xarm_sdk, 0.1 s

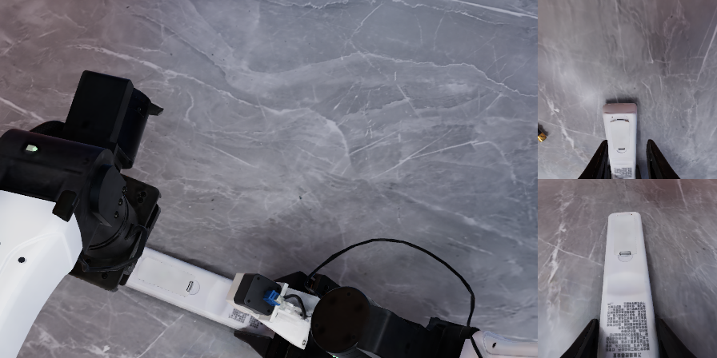R 247 -20 17, 52 61 -60, 76 -65 -1, 48. L 349 90 83, 4 0 -100, 76 -65 3, 36. Camera 150 -3 768, 30 -10 -95, -32 -95 0
right.set_servo_cartesian([246.9, -20.0, 16.6, -179.2, -53.1, 48.9])
right.set_gripper_position(439)
left.set_servo_cartesian([348.6, 89.9, 83.0, 178.1, -1.6, 49.3])
left.set_gripper_position(327)

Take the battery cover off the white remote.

right.set_servo_cartesian([248.9, -19.4, 18.4, -180.0, -53.5, 49.4])
right.set_gripper_position(38)
left.set_servo_cartesian([340.4, 91.5, 71.1, 180.8, -0.7, 50.2])
left.set_gripper_position(326)
